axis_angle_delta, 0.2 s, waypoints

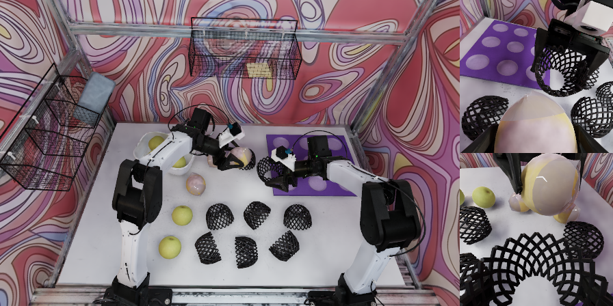R 389 -106 135, 18 86 -48, 98 -19 3, 89. L 426 10 176, 3 -87 -49, -98 -12 16, 75. Camera -121 54 886, 62 -2 -78, 1 -100 3

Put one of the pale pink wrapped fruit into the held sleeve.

right position: -0.4 0.1 2.2; rotation: 0.95 -0.32 0.02 6.7; gripper: 7.8
left position: -2.1 -1.6 5.4; rotation: -0.55 -0.51 -0.66 12.7; gripper: 7.2
